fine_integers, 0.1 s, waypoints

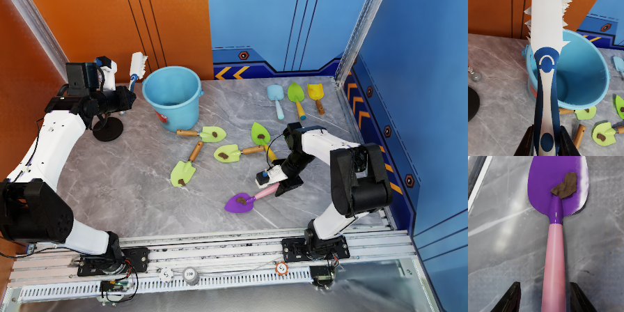R 198 -204 46, -18 40 -90, 93 36 -2, 43. L 425 238 263, 73 -28 -63, -13 -95 28, 22. Camera -188 -42 878, 53 -3 -85, -6 -100 0
19844,-20398,4599,-15489,-22591,-3314,4276,42507,23790,26287,25809,5,11549,2183

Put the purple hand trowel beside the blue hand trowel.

20516,-19948,2842,-15713,-22503,-3553,4376,42442,23805,26209,25734,-41,11582,0
